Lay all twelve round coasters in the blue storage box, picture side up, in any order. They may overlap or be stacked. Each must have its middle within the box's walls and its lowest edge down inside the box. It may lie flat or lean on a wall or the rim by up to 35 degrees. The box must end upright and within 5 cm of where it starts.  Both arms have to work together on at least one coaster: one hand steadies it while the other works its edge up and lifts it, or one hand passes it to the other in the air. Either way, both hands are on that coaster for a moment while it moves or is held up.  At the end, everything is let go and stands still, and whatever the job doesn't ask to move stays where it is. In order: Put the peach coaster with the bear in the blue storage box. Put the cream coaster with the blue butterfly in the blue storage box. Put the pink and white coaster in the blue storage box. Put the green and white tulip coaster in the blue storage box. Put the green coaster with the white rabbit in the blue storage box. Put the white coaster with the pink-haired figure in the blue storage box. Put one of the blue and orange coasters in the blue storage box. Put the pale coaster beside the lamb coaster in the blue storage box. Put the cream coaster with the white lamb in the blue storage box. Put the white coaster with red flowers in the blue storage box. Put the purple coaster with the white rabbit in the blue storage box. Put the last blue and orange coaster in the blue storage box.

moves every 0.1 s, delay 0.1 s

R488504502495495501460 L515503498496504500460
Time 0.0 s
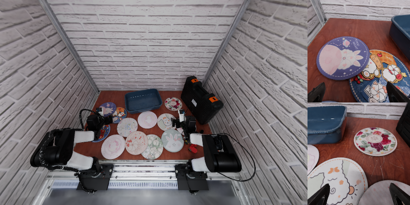C551 R552681356475548584596505526096 L400683360493544589600502508096

R476508505490490501460 L530505497492508499460
R459510506483483503460 L549507491487514499460
R445510505479477504469 L561503488485517500460
R440511496475474505478 L563501481484518501460
R439514485472473505493 L561504473481518502470
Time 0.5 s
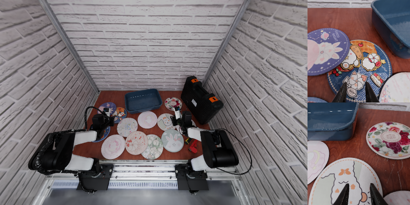C551 R541683360463558572592511538031 L416686356507555583600501491022

R440513474470473505500 L555507463479517504486
R441510467469474505500 L551508456478517505500
R443508462468475505500 L545508449478517507500
R446507458467476505500 L540508444477517509500
R450508454465477505500 L533509439476517511500
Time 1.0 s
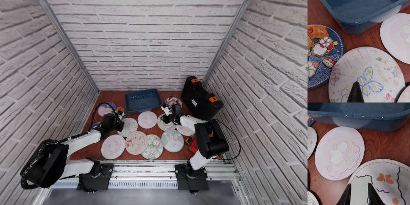C551 R519685355443574536576531557028 L441687342526574563593500462000

R452508450463478505500 L528510436476517513500
R454506447462479505500 L519509432476517515500
R456503445462480504500 L512507429477518517500
R459500443462482504500 L503503429479517519500
R462497444462483503500 L497501431480517520500
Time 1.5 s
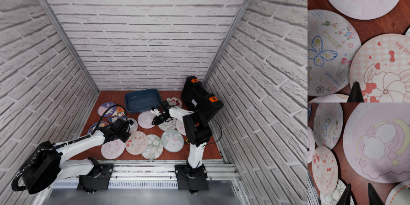C551 R500689343438578491560555558028 L454691317527591531578499437000

R469499448465487503500 L490504440483514519500
R474502454468489502500 L485507450486512518500
R483503462475493502500 L484510465490507514500
R488504471480495502500 L486511475493505512500
R493499480487497503500 L488509486496502508500
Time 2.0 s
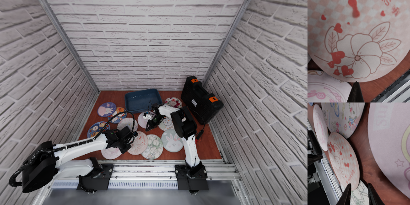C551 R489693330442569457553572545028 L454693298514598510563499423000

R494495487491498503500 L489506491497500507500
R495492491493499504500 L490504494498499505500
R495492492494499503500 L491503495499499505500
R495493492494499503500 L492502496499499505500
R495494492494499503500 L491503495499499505500
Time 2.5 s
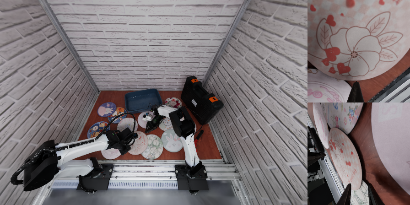C551 R489694327442567453552575541028 L454695296512599508562499422000

R496495493495499503500 L493502496499499504500
R498497494496499502500 L494502497
R499498497 L497501498
L498501499
hold
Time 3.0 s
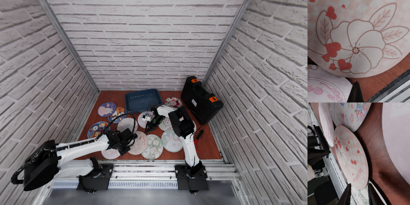C551 R488692326441563449550578538028 L452695295508599508563501422000

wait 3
R503507497 L502504500
R505513495 L503508501
R505517495 L503511501
R504519496 L504511502
R502518499 L505509503
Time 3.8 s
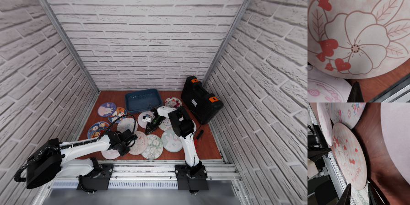C551 R488695324441562449550578538028 L451698294506600506563501422000

R501517499 L505507504501500497500
R501515499 L504507503501500497500
R501513499 L502507502
R502512499 L502506501
R503512498 L501506500
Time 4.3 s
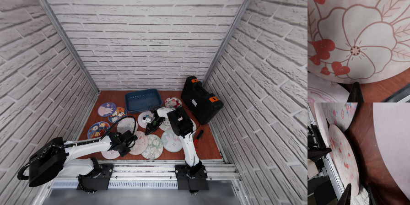C551 R488697324440561449548579538028 L451701294506600506563501422000

R502512497 L501505499
R501512495501500497500 L501504500
R499512494501500497500 L501504500
R498512492501500496500 L501505500
R497512491502500496500 L501504499
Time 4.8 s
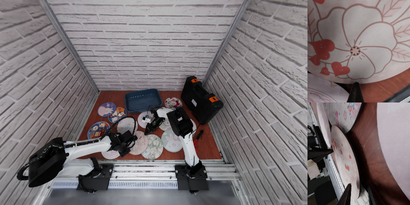C551 R487697324438560449547580537027 L451701294507600506563501422000

R497512491502500495500 L501504500
R496511490503500494500 L501505500
R496511490504500494500 L501505500
R496510490504500494500 L501504500
R496509490504500494500 L501504500
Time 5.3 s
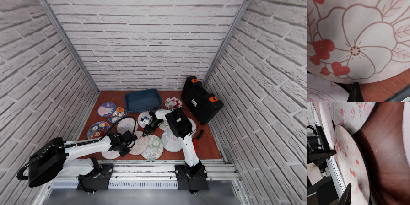C551 R482697320437558448545582536027 L451701294507600506563501422000

R498503493503500494500 L501504499
R501497496502500496500 L500503499
R502487497500500499500 L501502500
R502478498498501502500 L502500501
R500469497496501505500 L503499501
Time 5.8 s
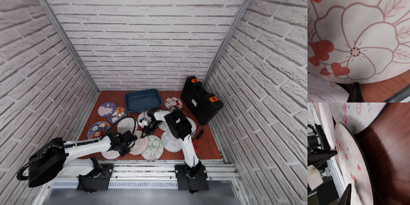C551 R481697318438558447546582535027 L451701294507600507563501422000

R497461498495501509500 L503499501
R496464501497501509500 L503499501
R497471502499501507500 L503499502
R498478502501501505500 L503499502
R499482503502501504500 L503499501
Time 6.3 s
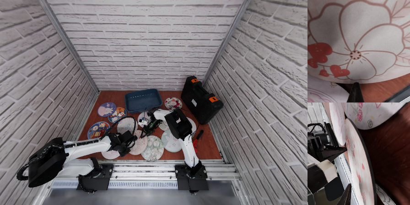C551 R480692316436551443543586529027 L451701294507600507563501422000

R500483504503501504500 L503499501
R500484505503501504500 L503499501
R499486504503501503500 L503499502
R500492503 L503499502
R501499502 L502499501
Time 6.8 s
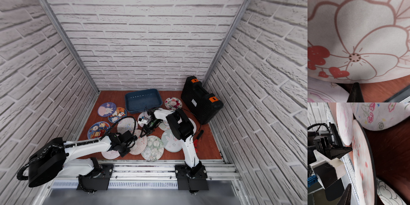C551 R479687316434550444540586531027 L451701294507600507562501422000

R502502501 L502499501
R502503501 L502499501
R501503500 L502499501
R501503500 L502499501
R500503499 L501499501
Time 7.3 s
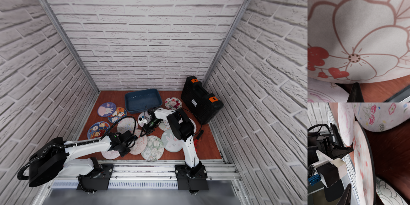C551 R479687317434550444540586531027 L451701294507600506562500422000

R500503499
R500503499
R501502499
R501502499
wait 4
R499496499498500501474 L500497500
R497491498497500502474 L500495500
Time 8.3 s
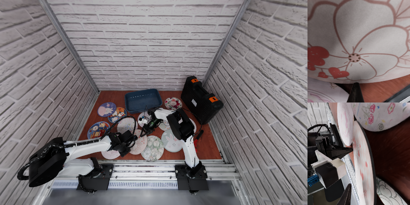C551 R480687317434550444540586530019 L451701294508600506562500422000

R497489498497500503489 L497489497
R500494500500499501500 L493484494
R502492502500499501500 L484476486
R503488503499499502500 L475473479
R506477508 L470473477498501503500
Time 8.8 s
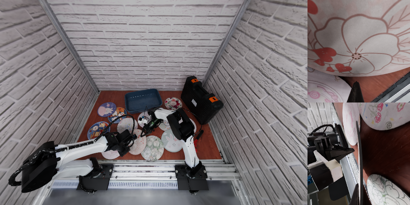C551 R479684316432545443537589526002 L451695294512599510562500422000

R508466512 L467475476497503505500
R510452516501501501499 L473482484496505507500
R511443517501503499499 L480485493496507507500
R513439524503508495499 L488487504497509506500
R514439531504513492499 L492488509498512505500
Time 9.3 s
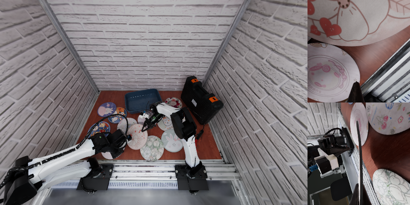C551 R482672323430545445537589526002 L444686291511599510560501420000

R518444542505520489499 L494489513498514504500
R521450549504526487499 L496489516498516504500
R523454554503530488499 L496490518498517503500
R523456558503533489499 L496490519499518503500
R523459562503535491499 L495491520499518503500
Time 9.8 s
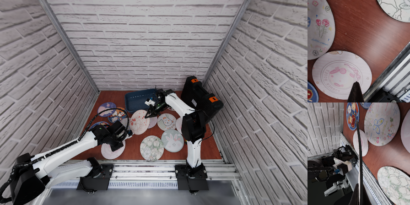C551 R489651340423556469552583519002 L444680300510599510548504413000

R524461566503536493499 L495491521499519502500
R526464570503538495499 L494493523498519502500
R528466574503539497499 L493495523498519502500
R529467575503539500499 L492498523497519503500
R530467575503538502499 L492500523497519502500
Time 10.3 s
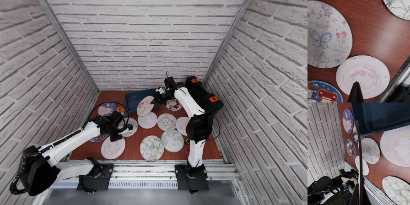C551 R499639363422562504561578492002 L442677313510599510532506405000

R526475571504535504499 L490504525496519502500
R521485568503531505499 L489506526496519502500
R507509559502524504499 L488509527496519501500
R496523554503518503499 L488510528496519501500
R484538547504512501499 L487512528496519500500
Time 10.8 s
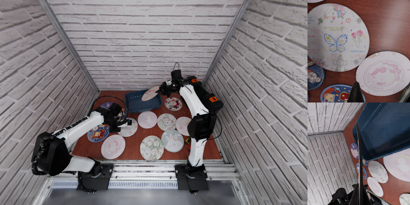C551 R508634383426559532551581470002 L437678326509599506514504401000

R478549542505508500499 L486514528497519499500
R469554537506505500499 L484517526497518499500
R466555534507503500499 L483518524496517499500
R466552535508503500499 L485520522496516498500
R467550536509503500499 L486522519497515498500
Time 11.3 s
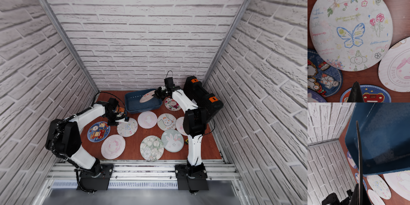C551 R500655392428560535549579464002 L429684340509600502496503400000

R468549535509503500499 L488524513497514498500
R469549532509503500499 L491526509497512498500
R474540528508503500499 L495523506497509497500
R478531525508503500499 L497519503497507497500
R485513522509503501499 L500512500498505498500
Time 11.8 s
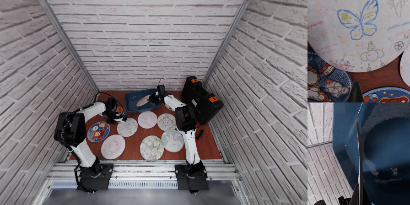C551 R489676398428560535549579464002 L424693346510600500484501401000

R490501519509503501499 L502507497498503498500
R493500515507503500499 L504504495497502498500
R495500514506502500499 L503504493496501498500
R494501513506502499499 L503505492496501498500
R494501513506502499499 L503505492496501498500
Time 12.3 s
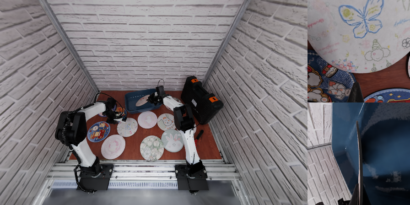C551 R488678400428559537548581465002 L423694348510599501481503402000

R495500511506501500499 L503504492496500499500
R497499507504501500499 L502504493496500499500
R499498504 L501503493496500500500
R500498503 L500502495
R500498501 L500500497
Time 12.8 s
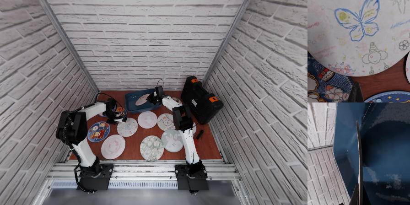C551 R487679403429557541548582468002 L424695347512599498480500402000

hold
hold
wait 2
L500499502
hold
hold
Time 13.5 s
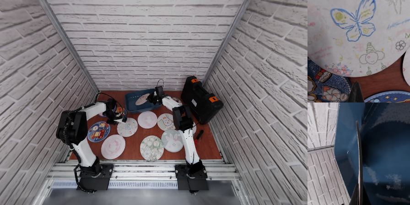C551 R487678403429557542548582469002 L424695346512599497480499402000

hold
hold
R499499500499500498525
R499499500498500497525
R501505499496500494518
R504515496494500491500
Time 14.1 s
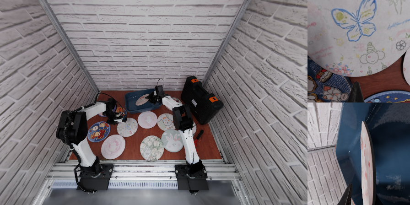C551 R486676404429557542548582470026 L424695346512599497480499402000

R509528493491500487500
R511536490489500484500
R512534489487500482500
R513529488487500480500
R515516485488499481500
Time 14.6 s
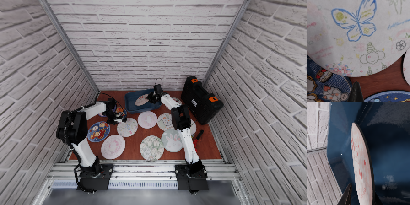C551 R487681404437567538557574464026 L424695346512599497480499402000

R519507480488499482500
R519496472490498486500
R516489466492497490500
R503482456495495495500
R491464450501493500500
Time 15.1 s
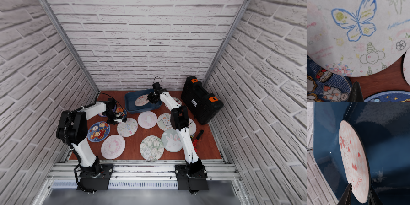C551 R490682399446579530567562458026 L424695346512599497480499402000

R477451447507491504500
R467447447510489508500
R466460446510489510500
R469474444508489510500
R474493442505490510500
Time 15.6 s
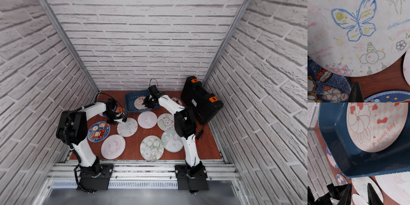C551 R481670377439575526569566470026 L424695346512599497480499402000

R476501443504490510500
R479509443503490510500
R481511443503490510500
R486514448503491509500
R489516452504492509500
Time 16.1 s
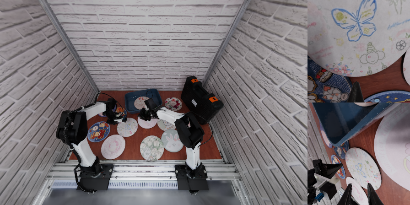C551 R473679351431571517567571479026 L424695346512599497480499402000

R493519466504494508500
R495522477504496508500
R496518490504498507500 L500500500
R497519496503499505500
R498515497501499503500
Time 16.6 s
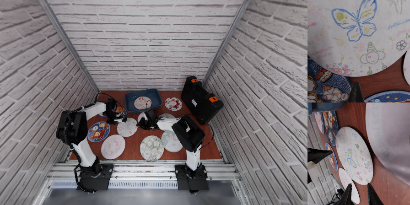C551 R471689339426565514564576485026 L424695346512599497480499402000

R500511495
R501506494
R502505494
R504507493
R504508492497499498500
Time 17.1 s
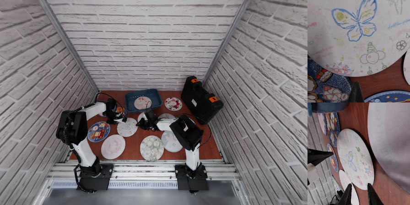C551 R469690340424563516561578487026 L424695346512599497480499402000

R504507493497499498500
R503505495
R502504496
R502504497
R502503498
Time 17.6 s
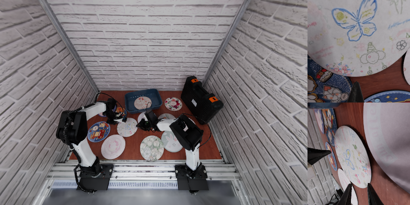C551 R470692339424563514562577486026 L424695346512599497480499402000

R501502499
hold
hold
hold
hold
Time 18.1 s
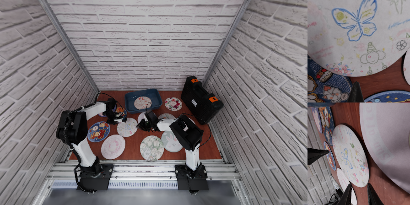C551 R471692338425564513563576485026 L424695346512599497480500402000

R500507499 L500506499
R500514496 L499512499
R500518497 L499515499
R499517499 L499518496
R498511503503501502500 L500516495
R498511504503501502500 L499514495
R501512502 L499513494
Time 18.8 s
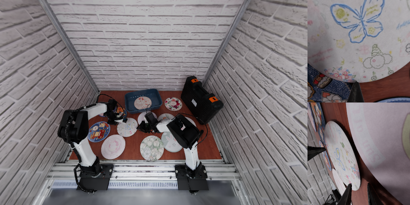C551 R470698337424564512562577486026 L424699347512599498480500402000

R502513501 L499514493
R504513499 L498516492
R506513499498502497500 L498517492
R506513498498502497500 L498516491
R506513498498502496500 L498515491
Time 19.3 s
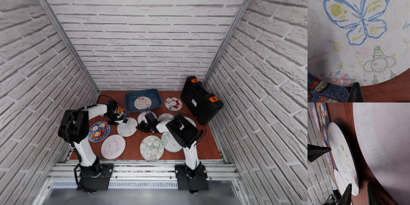C551 R469698338422561514560579489026 L424701347512599499480501402000

R505513498498502496500 L498515490
R503513498497502496500 L498514490
R500512499497502496500 L498514490
R497512499497502496500 L498514490
R494512499497502496500 L498514490
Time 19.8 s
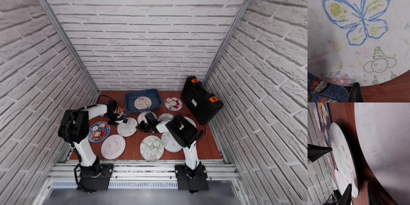C551 R468698338421560514559580489026 L424701347512599499480502402000

R492511499497501495500 L498514490
R491511499497501495500 L498514490
R491510499497501495500 L498514490
R491508499497502495500 L498514490
R490507499496502495500 L498514490
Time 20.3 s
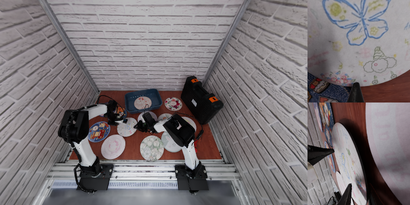C551 R464698339421560514559580490026 L424701347512599499480502402000

R493501499497502496500 L498511490
R496495498497502498500 L498508491
R498486498498501502500 L499506491
R497476499499501506500 L499504493
R494467499500501510500 L499504494
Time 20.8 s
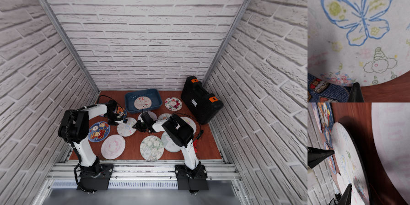C551 R461698339422561514559579488026 L424701347512599499480502402000

R492459500502500513500 L499503494
R491459502503500512500 L499503494
R489459505505499512500 L499503494
R489460507506499511500 L499503494
R489460507507499510500 L499503494
